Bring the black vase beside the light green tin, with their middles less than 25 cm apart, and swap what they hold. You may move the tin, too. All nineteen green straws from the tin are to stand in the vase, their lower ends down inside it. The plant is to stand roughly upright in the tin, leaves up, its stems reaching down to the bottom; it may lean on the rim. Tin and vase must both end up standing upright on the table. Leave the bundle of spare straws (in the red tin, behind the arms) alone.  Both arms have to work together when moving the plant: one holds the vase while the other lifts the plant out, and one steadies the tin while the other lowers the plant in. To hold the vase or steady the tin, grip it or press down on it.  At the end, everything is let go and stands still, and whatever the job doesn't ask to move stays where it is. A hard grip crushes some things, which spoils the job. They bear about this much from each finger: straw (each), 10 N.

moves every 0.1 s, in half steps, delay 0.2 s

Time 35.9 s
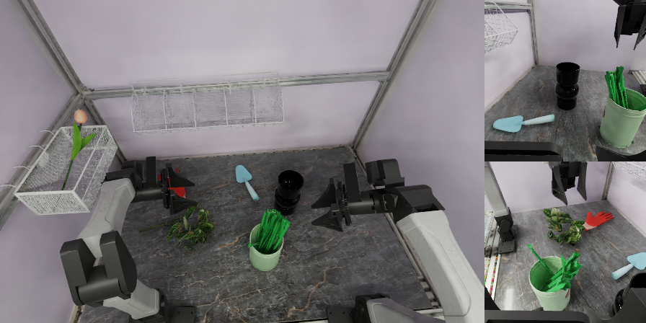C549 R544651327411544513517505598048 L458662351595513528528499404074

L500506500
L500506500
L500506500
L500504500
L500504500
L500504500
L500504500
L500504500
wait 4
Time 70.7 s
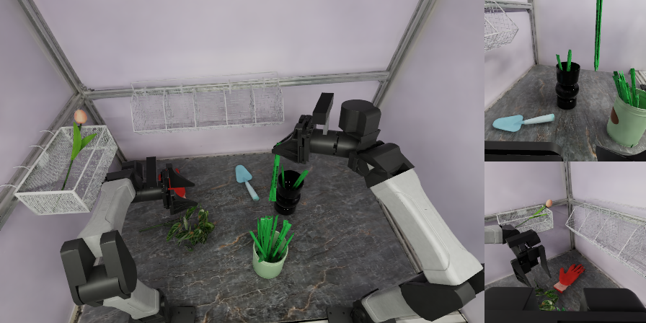C549 R516613356409521537540511591010 L458663351595513528528499404074

R493484516509502493500
R493482516509502493500
R495484514508502495500
R499488508506502496500
R502490502506502496500
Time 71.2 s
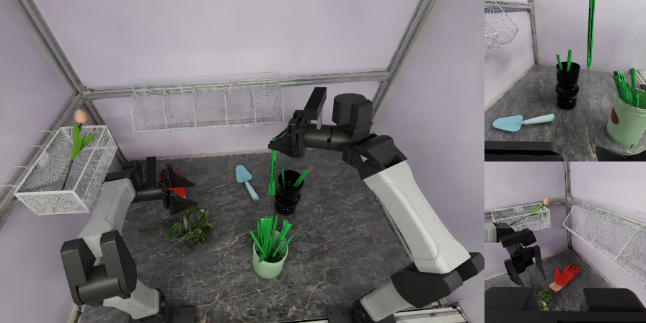C549 R514612359410523537540508592010 L458663351595513528528499404074

R502488502506502498500
R502488502506502498500
R502486500
R502486502
R502488500
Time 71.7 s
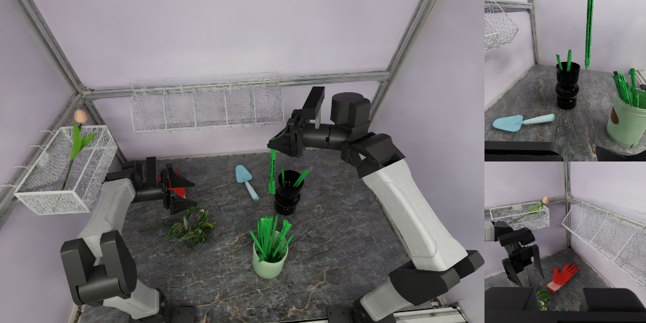C549 R514613360410523538540506591010 L458663351595513528528499404074

R502492500
hold
hold
hold
hold
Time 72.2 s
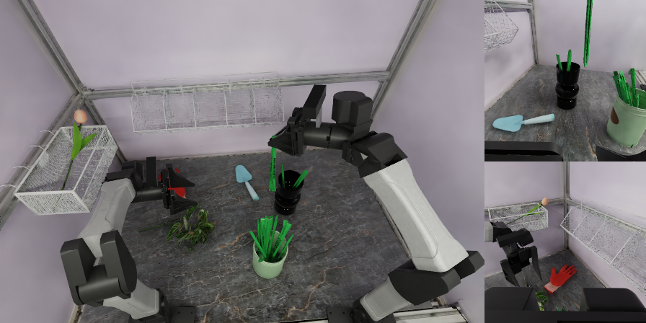C549 R514611360411523539541504591010 L458663351595513528528499404074

hold
R517512517
R534524532
R553526552
R564528564
R545522551
R541510545502492502500
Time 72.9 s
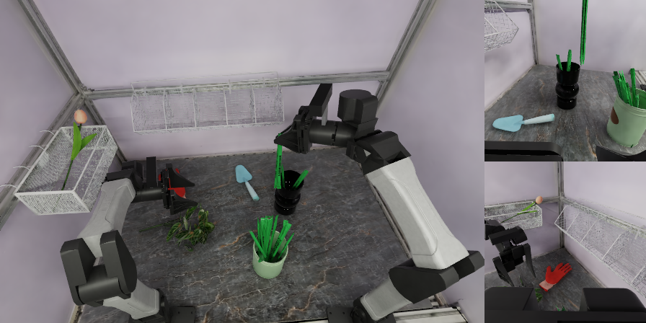C549 R522614366412524542544504590010 L458663351595513528528499404074

R545496541504490504500
R540486529506490504500
R542514527504492504500
R533544518500490504500
R519574511498490504500
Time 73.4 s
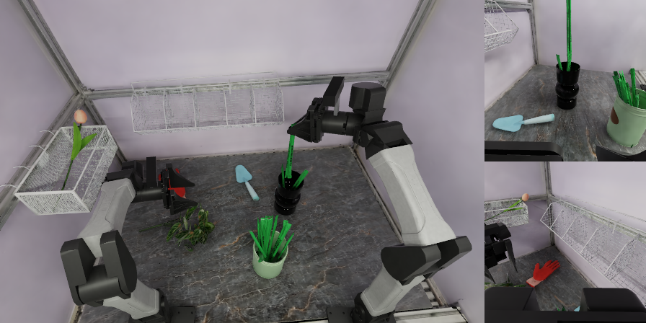C549 R530615376413523543544503589010 L458663351595513528528499404074

R512584505502492504500
R506556496510494505500
R505528490522494507500
R507514492528496508500
R507520490528496508500
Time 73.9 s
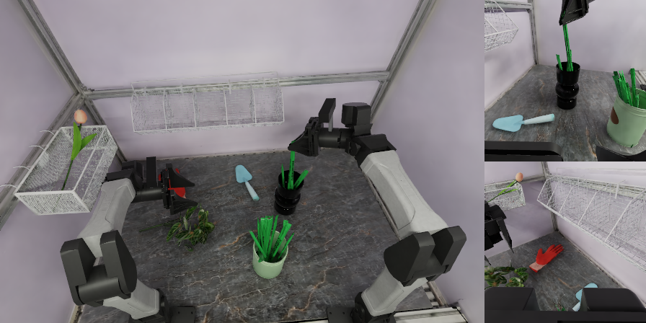C549 R533638379412529537542513590010 L458663351595513528528499404074

R506528496524496508500
R506538500520498507500
R508542501520498507500
R508540497518498507500
R508534497518498507500
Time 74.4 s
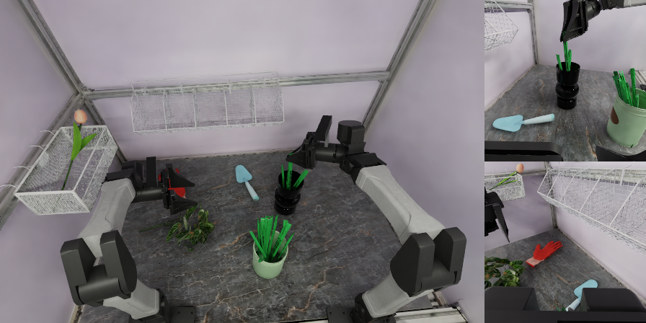C549 R533652378411526538541510590010 L458663351595513528528499404074

R506516496520498507500
R506504496518498507500
R506488496518498505500
R506480496516498505500
R506478494514498505517
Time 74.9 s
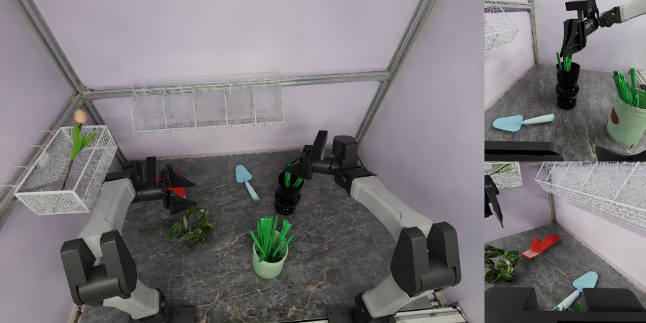C549 R533662378411525539542508591010 L458663351595513528528499404074

R507480492510498505517
R509484491508498505510
R509484489508498505500
R507486490506498504500
R503486492504498502500
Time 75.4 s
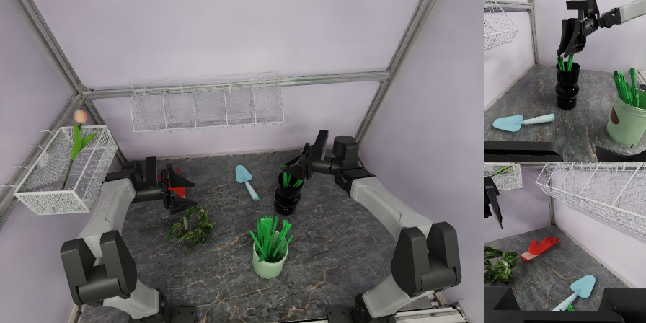C549 R533661379411523539541506591027 L458663351595513528528499404074

R500490496
hold
hold
hold
hold
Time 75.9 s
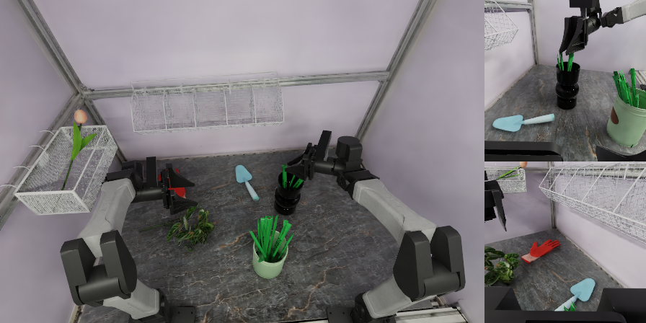C549 R534659378410521539540503591027 L458663351595513528528499404074

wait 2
R506484498
R512466495
R527438488
R537408480
R552394467
R559398456500496500500
R539448430492490505505
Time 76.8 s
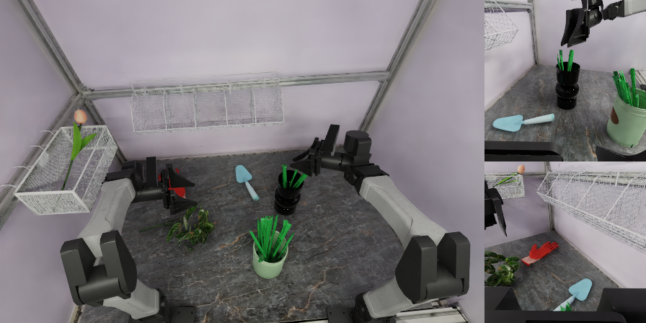C549 R539650377411520541542504591027 L458663351595513528528499404074

R514498413481486511505
R494530411475484510500
R484548411471484514506
R482550415471484516506
R482548413473486518500
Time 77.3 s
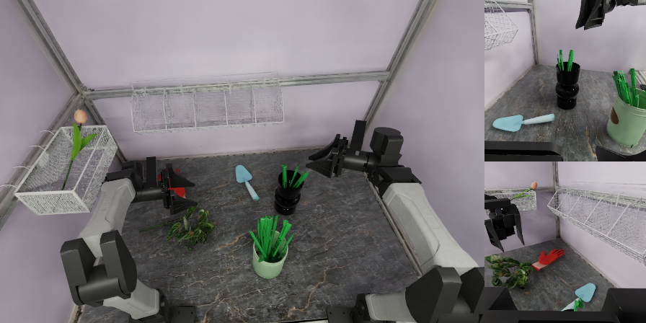C549 R545641364408516536538508592033 L458663351595513528528499404074

R486524441483490513500
R488516445489490513506
R488518441489490515506
R485532425485488517500
R490522445487490513500
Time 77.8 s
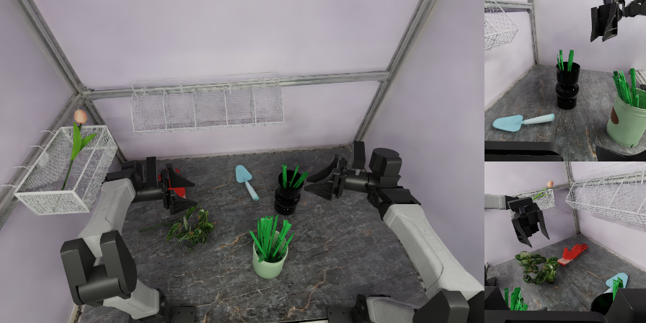C549 R543648350405513529531523592040 L458663351595513528528499404074

R490516447487490513506
R488518443487490515506
R487530425483488517500
R490520445487490513500
R487518449489490513505
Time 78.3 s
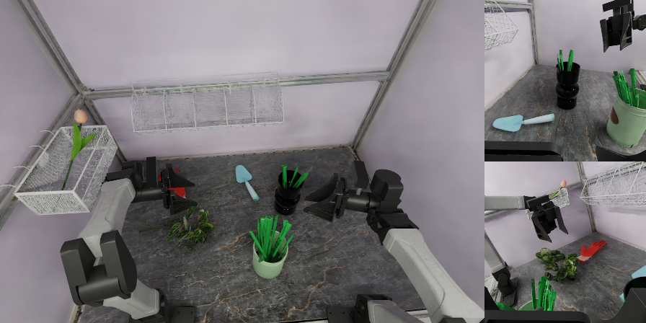C549 R541655336403507522523534591048 L458663351595513528528499404074

R485522451491492513505
R484532445487490513500
R487518461491492509500
R483512481497494508500
R483516491500494504500
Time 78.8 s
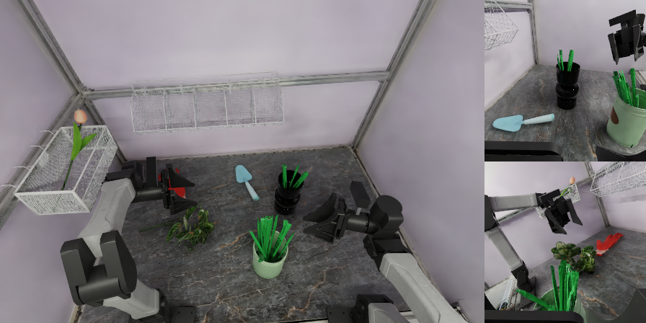C549 R539662324402500518516545588052 L458663351595513528528499404074

R482526493
R484528499
R486528501
R488528505
R487524507496502502500
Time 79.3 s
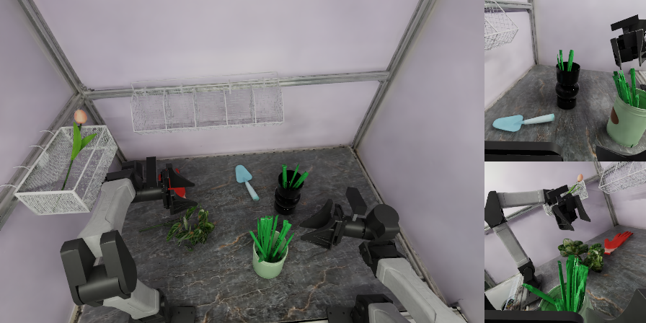C549 R537665321401499514512544589052 L458663351595513528528499404074

R487524507496504504500
R487524507496504504500
R489518507
R493510510
R493506510
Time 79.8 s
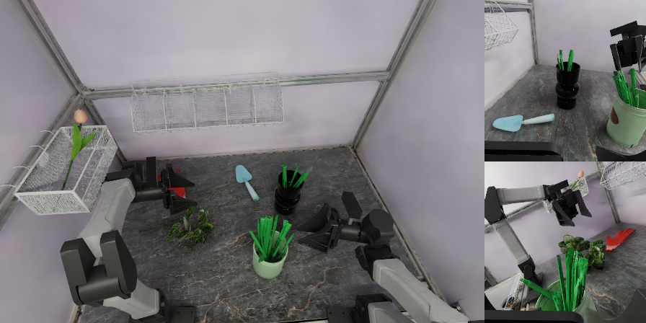C549 R536669321401498513511545589052 L458663351595513528528499404074

R495508508
R495510508494504500500
R493510508492502499500
R496510506494502500500
R498508504
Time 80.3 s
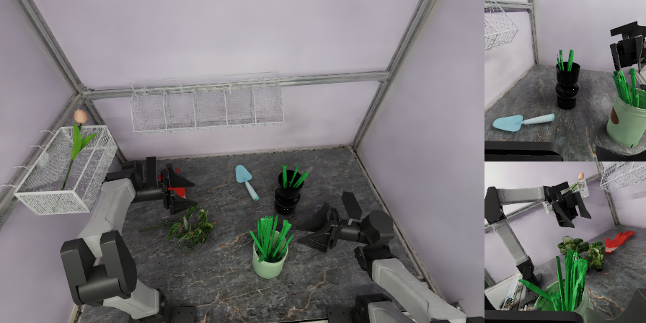C549 R535669321401497514511544589052 L458663351595513528528499404074

R500504502
hold
hold
hold
hold
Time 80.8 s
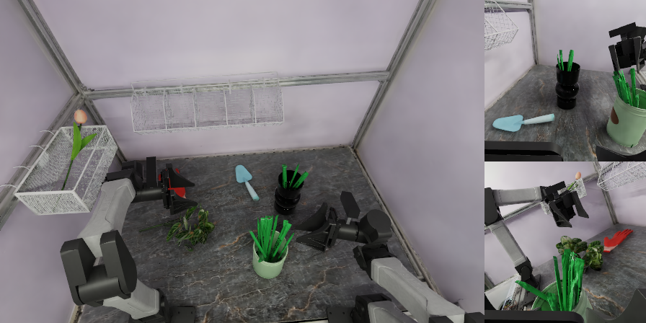C549 R535670322401498515512545588052 L458663351595513528528499404074

hold
hold
hold
hold
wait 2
R480504503
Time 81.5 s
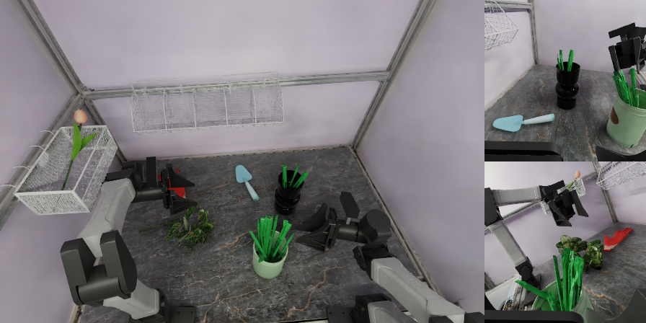C549 R535670322401498515512546588052 L458663351595513528528499404074

R464510506
R465510510
R469504520502506500500
R472494524506508500500
R470488522508506501500
R480484523510506503500
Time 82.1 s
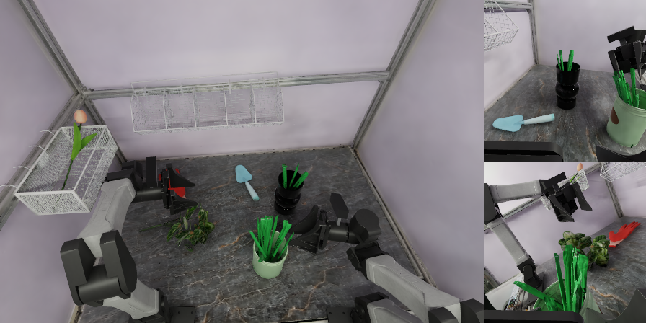C549 R529673320401499512510549586052 L458663351595513528528499404074

R484480525510508503500
R484474525512506503500
R480472523514504503500
R480470525514504503500
R480470527514504503500
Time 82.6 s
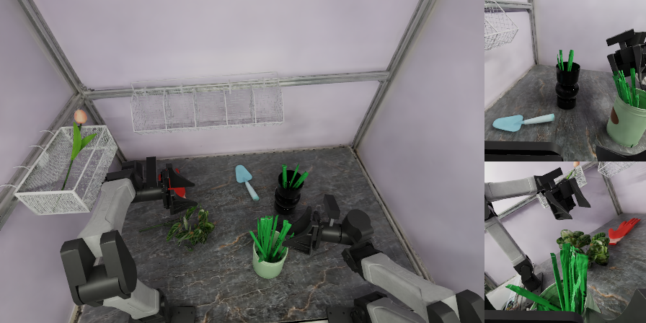C549 R525675321401501513511551585052 L458663351595513528528499404074

R480470525512504505500
R487472521512504505500
R491472519512504505500
R495470518514502505500
R495470518514502505500
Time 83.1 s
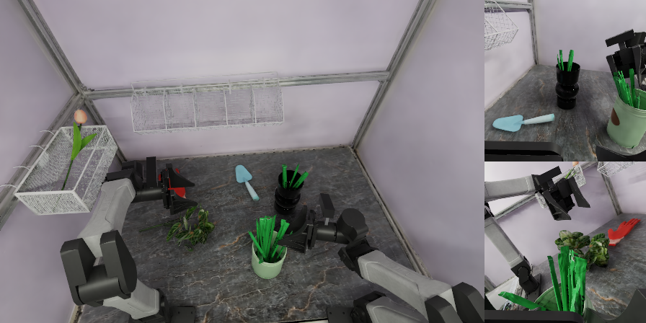C549 R522675322401501514512551585052 L458663351595513528528499404074

R495470518514502505500
R495468518514502505500
R497472516512502505500
R497480510508502503500
R500492504
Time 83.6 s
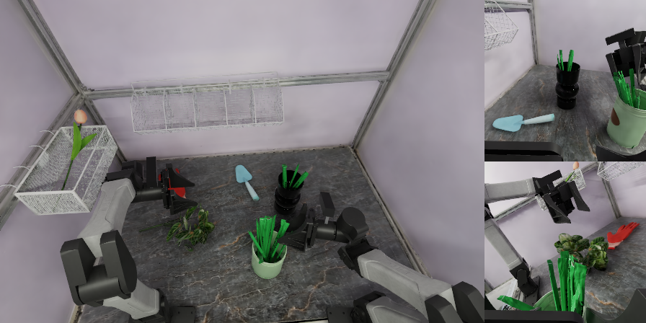C549 R522672323401499514512547587052 L458663351595513528528499404074

hold
hold
R500500500500500500460
R500500500500500500460
R500500500500500500473
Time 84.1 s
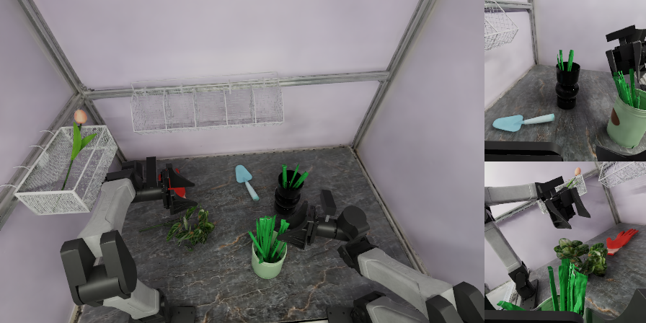C549 R522671324401498515513546588046 L458663351595513528528499404074

R500500500500500500494
R500500498498498500506
hold
hold
hold
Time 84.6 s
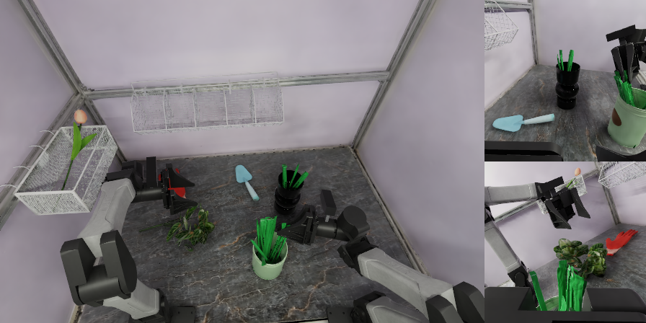C549 R522671324401498515513545588013 L458663351595513528528499404074

hold
hold
hold
R500502500498500500508
R500502500498500500508
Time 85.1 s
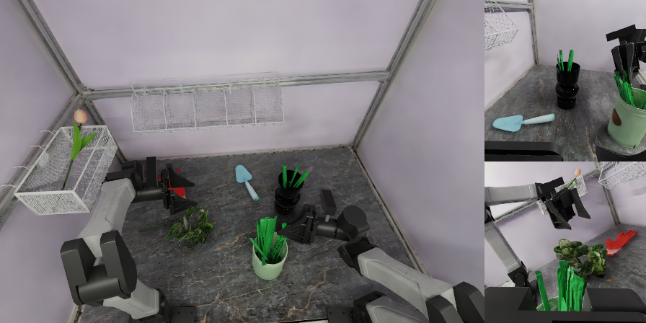C549 R522671324401498515513545588013 L458663351595513528528499404074

R498502500498500500494
R498502500498500500488
R500502500500500500495
R500502498
hold
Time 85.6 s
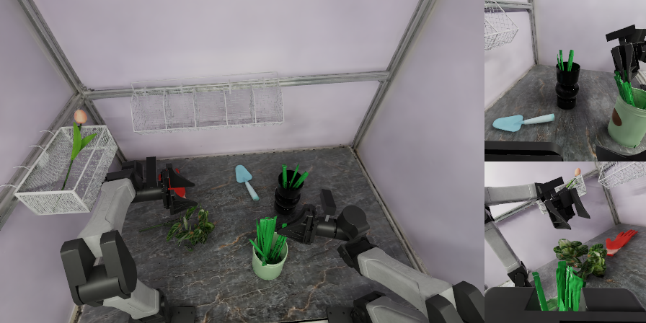C549 R522671325401498515513546588008 L458663351595513528528499404074

hold
R500502498500500500508
R498502498500500500508
R498502498500500500495
R498502498500500500489
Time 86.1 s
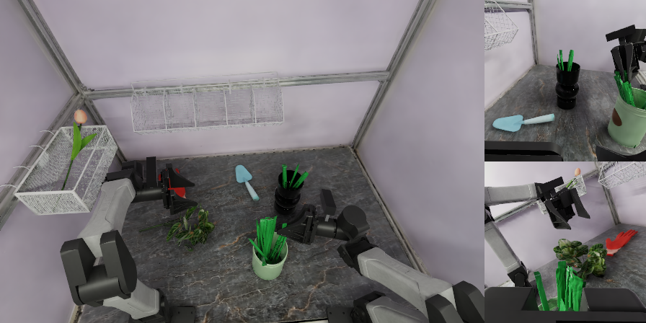C549 R522671325401498515513546588014 L458663351595513528528499404074

hold
hold
hold
hold
R508474507
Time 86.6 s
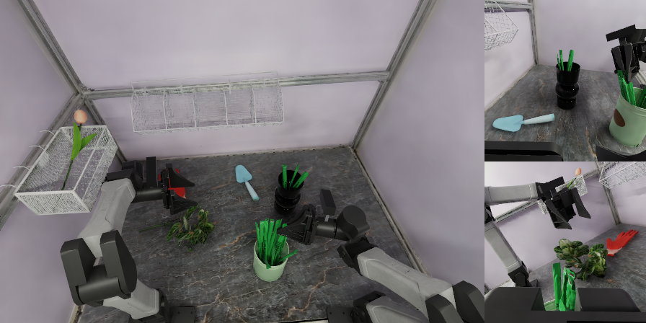C549 R521671324401498515512545588004 L458663351595513528528499404074

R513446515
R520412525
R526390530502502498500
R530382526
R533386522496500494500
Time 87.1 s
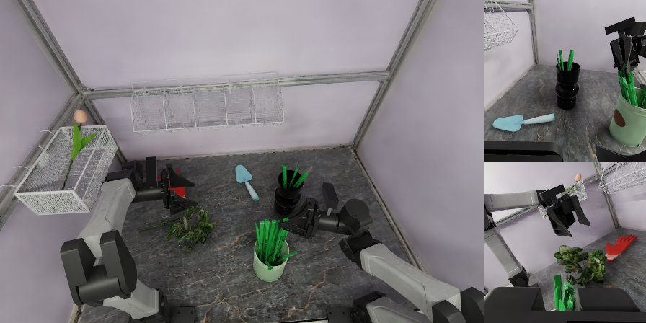C549 R523660329401497516513543589003 L458663351595513528528499404074

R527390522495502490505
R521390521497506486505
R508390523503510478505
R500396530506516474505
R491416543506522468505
